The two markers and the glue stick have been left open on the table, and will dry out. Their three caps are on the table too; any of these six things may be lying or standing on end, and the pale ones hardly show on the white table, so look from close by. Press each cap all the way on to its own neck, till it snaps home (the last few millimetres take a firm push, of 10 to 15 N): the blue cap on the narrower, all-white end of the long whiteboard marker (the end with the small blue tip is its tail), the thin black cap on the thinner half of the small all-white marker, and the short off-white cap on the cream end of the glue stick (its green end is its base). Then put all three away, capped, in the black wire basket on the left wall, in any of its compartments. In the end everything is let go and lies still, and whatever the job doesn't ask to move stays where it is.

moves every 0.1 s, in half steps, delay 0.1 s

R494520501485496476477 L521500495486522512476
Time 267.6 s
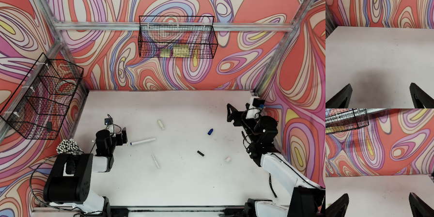C550 R584655382485506599598515514089 L440700378500541591600502499090

R487538504472492454477 L544502490472544524476
R483550506461488434473 L562496489463566533471
R477548507458480423485 L575492486461580535483
R473558504455474419492 L580508475457588532487
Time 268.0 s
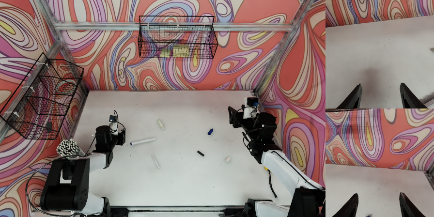C550 R583659383484521597599498517056 L445698378512551585597511480054

R477576503451470416500 L582524459455594530500
R480582497449464416500 L588528452456598522500
R480578495449460418500 L590528450460602515500
R481572491452452423500 L594524447465604505500
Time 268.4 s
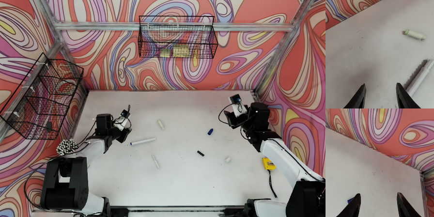C550 R580668384483547587588467535053 L454697377535568565578518440046

R479568489452448425500 L597516443471606494500
R480568487453442429500 L593518442478596487500
R478566487453438433500 L591522444481586479500
R480564483452434437500 L571540451486562482500
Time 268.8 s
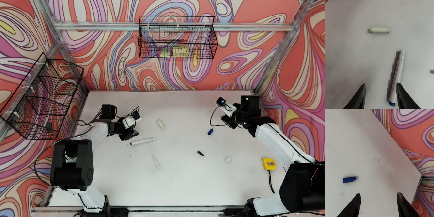C550 R578677385485570570561451562053 L465700375557575534543509410046

R482562481452432439500 L554554463490544482500
R481560479451428445500 L536536473496526487500
R481560477449424448500 L523516483497516490500
R481560475448422452500 L518498486499510490500
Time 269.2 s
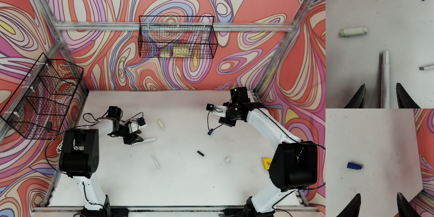C550 R576685387488587549524455586053 L471708371565574518524502403046

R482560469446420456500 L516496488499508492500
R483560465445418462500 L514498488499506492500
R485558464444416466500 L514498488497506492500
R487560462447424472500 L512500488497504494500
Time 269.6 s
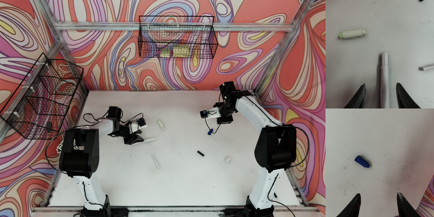C550 R574693389493596526482473595053 L471708371567572517522503403046

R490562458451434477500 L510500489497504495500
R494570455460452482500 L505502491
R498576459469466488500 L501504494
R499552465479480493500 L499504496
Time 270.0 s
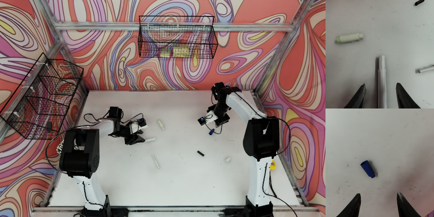C550 R572702389498600508454492589053 L473707370569570516520502402046

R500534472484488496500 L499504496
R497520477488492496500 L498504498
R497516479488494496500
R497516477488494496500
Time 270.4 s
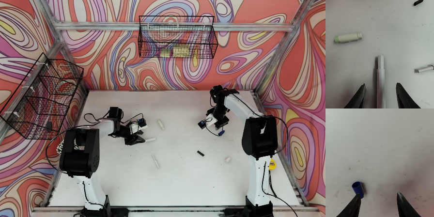C550 R573706388499600505450495587053 L473707370569570515520501402046

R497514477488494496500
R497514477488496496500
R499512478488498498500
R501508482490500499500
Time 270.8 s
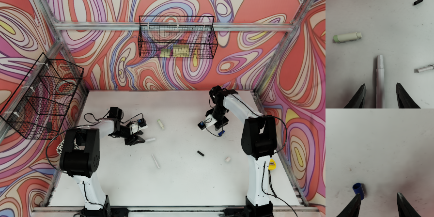C550 R572707387500600503448497586053 L473708369569571515520501402046

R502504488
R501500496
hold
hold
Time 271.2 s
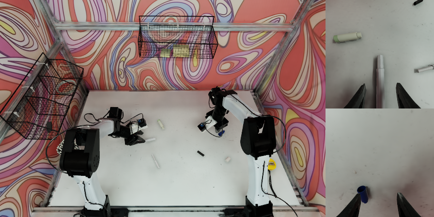C550 R572708384501600499448501585053 L473708369569571515520501402046

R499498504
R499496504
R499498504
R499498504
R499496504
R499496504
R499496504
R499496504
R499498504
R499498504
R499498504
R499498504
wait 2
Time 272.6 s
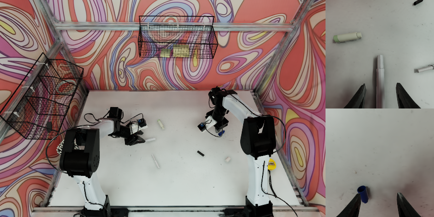C550 R572708385501600499448501585053 L473708369569571515520501402046

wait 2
R531498494502514500500
R562496489502530500500
R579496483500542500500
R589484482504546501500
R557472494508534501500
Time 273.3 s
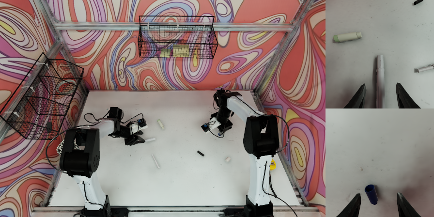C550 R581711382501600496459504591053 L473708369569571515520501402046

R525470497510518501500
R500474500508508501500
R494478497506502501500
R495480495506502501500
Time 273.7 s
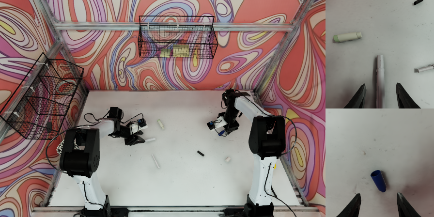C550 R587710382501600497470503595053 L473708369569571515520501402046

R495480495506500501500
R494482497
R494486499
R496496499
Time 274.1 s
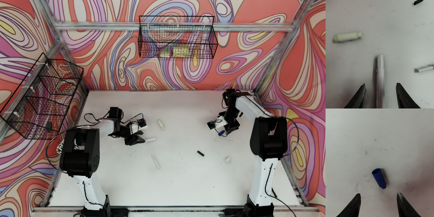C550 R586707382501600500470501595053 L473708369569571515520501402046

hold
R500504498
hold
hold
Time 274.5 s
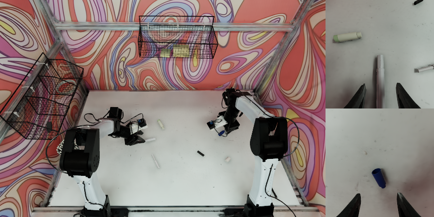C550 R586707381501600500470500595053 L473708369569571515520501402046

hold
R500524500 L514518500
R498546502 L527538498
R498560502 L527554498
R499562506 L517562492
R499556508 L505550497
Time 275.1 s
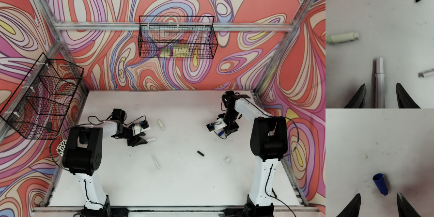C550 R586711381500600500470500595053 L476713369569571514519501402046

R499552508 L502534500
R497542506 L502518500
R498536502 L502512498
R498530498494498499483 L501510494500498500484
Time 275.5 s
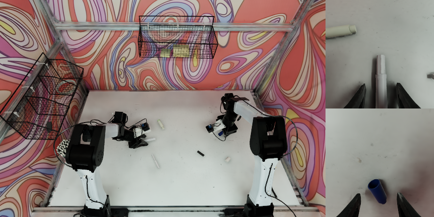C550 R586715382500600503470498595053 L476717370569571515520502402046

R499528496494498499483 L501510490498498500484
R501528494492498499491 L502510488496498501491
R501528494492498499500 L501510490
R501524494494498499500 L500510488
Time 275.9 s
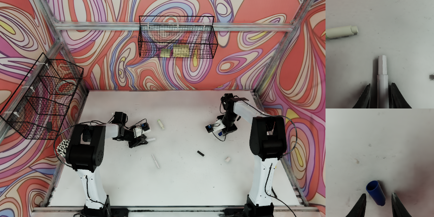C550 R586716382500600502470498595036 L476717371569570517521503402030

R500514498 L500510488
R500506498498500500464 L500510488496500501470
R500506498498500500464 L500508488495500503470
R500506498498500500484 L498510488495500503484
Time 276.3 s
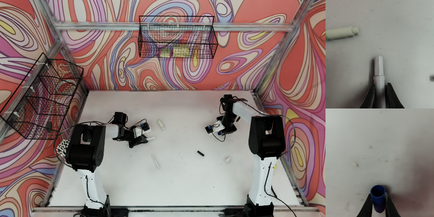C550 R586717382500600501470499595017 L476717371570569517521503402017

R501506496498500500484 L498510488495500503484
R501506496498500500484 L498510488495500503484
R497468495 L500472484494498503490
R493430495500498500490 L504436482490498501490
R477386491507496505490 L519394468480490497490
R463350491517496510490 L533358466477484493490
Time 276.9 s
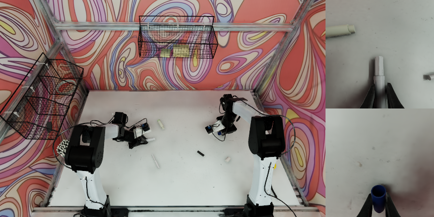C550 R585715381500600499469501595017 L477715368569571514522498402017

R447318487528494516490 L548334460467474487490
R435294485537494521490 L555330451458468484490
R420304483543492526490 L557338441448464483490
R411326475544492530490 L558342435442462484490
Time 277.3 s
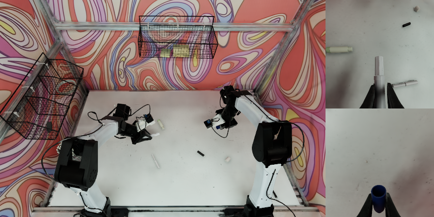C550 R577695380494599510465489593017 L484693362570570512531484406017

R388374466549486541490 L560352430436460483490
R368412459556482550490 L565360426433458485490
R354440461561476557490 L570396421428456484490
R341440480568474564490 L574424421425454485490
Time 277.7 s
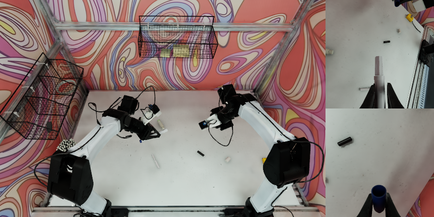C550 R560683370476594525460467585017 L496673351573568505545457421017

R355428498562480559490 L570454449437460487490
R372418504555486552490 L566468477453468489490
R404408509545494539490 L555474510473476490490
R429412504534500529490 L550478533489484490490
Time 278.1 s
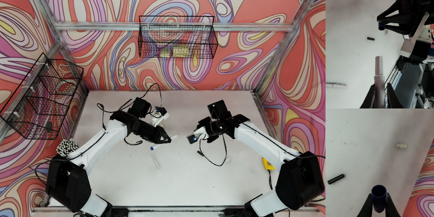C550 R540684363454581536458444572017 L507669341574567495555435447017

R460420509525504522490 L535476537501490490490
R482432514520508517490 L524470532507494491490
R497442518518508513490 L515464522511498491490
R500444516519508511490 L512464518511500491490
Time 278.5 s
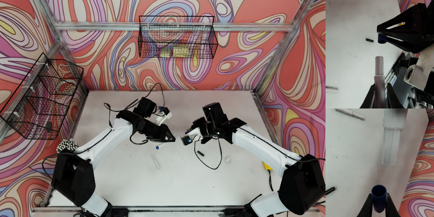C550 R532681362448576539461438568017 L511670343574567495558432455017

R500446514519506511490 L512466518511500491490
R502446514517506510490 L510468516511500491490
R500452512515506508490 L510472514511500493490
R501468510509504505490 L507482509507500495490
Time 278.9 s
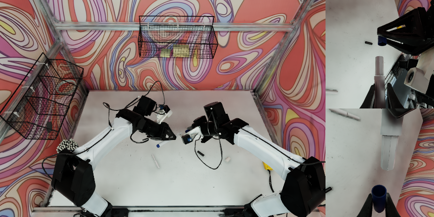C550 R532677363446573543464434566017 L512668345576565497557432454017

R501486510506502503490 L504488503
R501494506 L500494500
R501496504 L500496498
R501498504 L500496498
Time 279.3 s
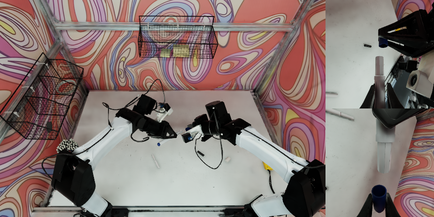C550 R532674364445570546466431564017 L512666346577564498556432452017

L500496498
hold
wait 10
L507496495
L516496490500498502490
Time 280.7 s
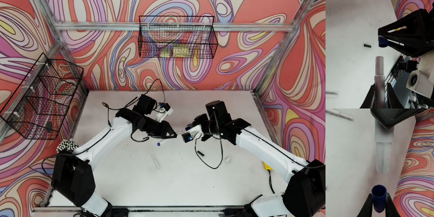C550 R532674364445570546466431564017 L512666346577564498556432452017

L513496492
L506498499
L500502512
L502506516
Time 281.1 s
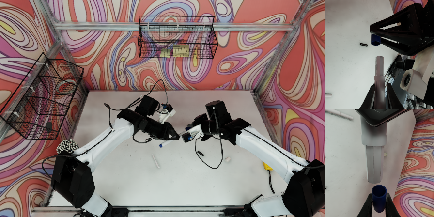C550 R532674364445570546466431564017 L515665343577564496555431453017

L505508519
L507512519
L509516519
L509522521
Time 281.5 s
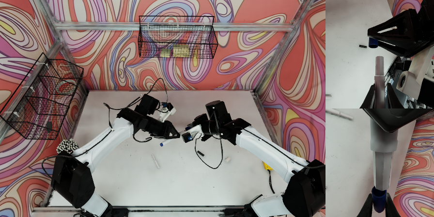C550 R532674364445570546466431564017 L515663344578563498554431452017

L511526522
L511530524497498506490
L511530522497498506490
L511528522499498506490
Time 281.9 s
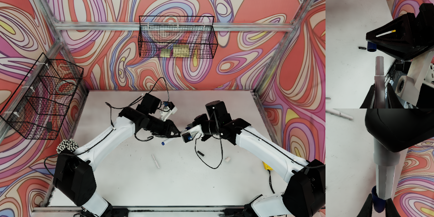C550 R532674364445570546466431564017 L517663345578563498554431452017

L511526520
L511526520
L509526519499496506490
L503526519499496506490
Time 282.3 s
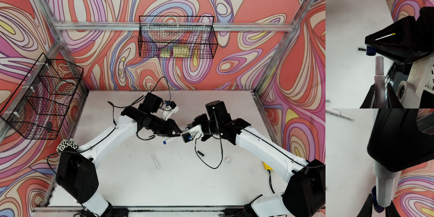C550 R532674364445570546466431564017 L519664346578563498554431451017

L502526516499496506490
L502526516499496506490
L502526516499496506490
L502526516499496506490
L502522514
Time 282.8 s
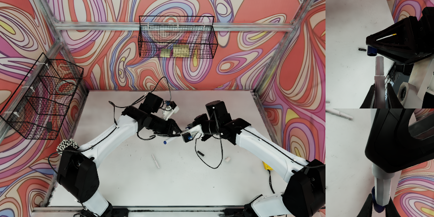C550 R532674365445570546466431564017 L519665347577563497555431452017

L501514510
R497498495 L501504508
R496498497
R496498497
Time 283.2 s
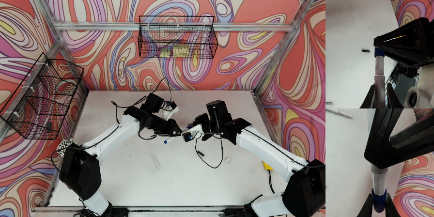C550 R533674365446570546466431564017 L519667349576565499557433453017

R497500495
R499500496
R498502498
hold
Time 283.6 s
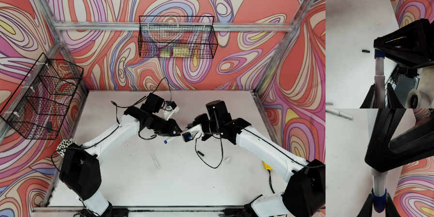C550 R532674365445570546466431564017 L519667349576565499557433453017

L499500496
L499500496
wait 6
R499500496 L502500500
R495498493 L506500503
R491498491 L509502505
R491496491 L515502510
R493494493 L516500512
R493494493 L518500513
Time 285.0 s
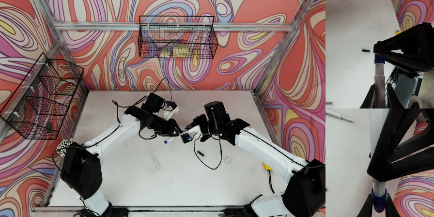C550 R531674364445570546465431564017 L519668349576565498557433453017

R473486476499494506490 L521498521506500497490
R455478461498482512490 L524496530511498493490
R432466440497470520490 L531492541519498493490
R412454421496458526490 L537488554526496489490
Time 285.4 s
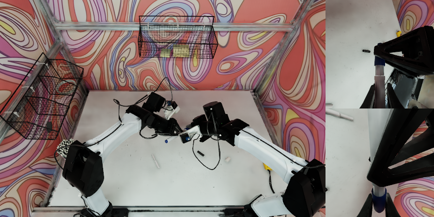C550 R530674363447571546466432565017 L520668350575566498557432454017

R405446412496452530490 L541484564530494488490
R397438399495444534490 L544480573534494487490
R392434392495440536490 L546478577536494485490
R389430387495438538490 L545476579538492485490
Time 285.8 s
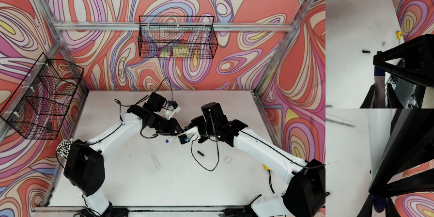C550 R529674362446571545467433566017 L521669350576565497557432454017

R388428389497438538490 L545474579540492485490
R388428389497438538490 L545474579540492485490
R388428389497438538490 L545474579540492485490
R388428391497438538490 L545472579540492485490
R388426391497438538490 L545474581540492485490
R388428391497438538490 L545472581540492485490
R388426391497438538490 L545472581541492483490
R388426391499438538490 L545472581543492484490
R418446420498452528490 L532480559532494488490
R447464448499468520490 L519486537521496493490
R473482474499484510490 L508492517511498495490
R500500502500498500490 L494498497500500500490
L494500499
R496498497 L496500499
R496498497500496502524 L496500497
R496498497500496502524 L498500498
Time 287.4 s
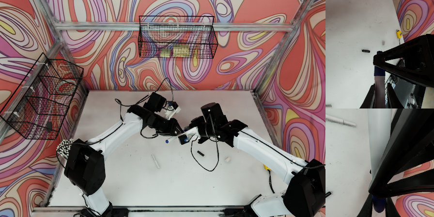C550 R529674361446571545467433566018 L521669350576565496557432454017

R496498497500496502520 L496500497
hold
hold
L499500496
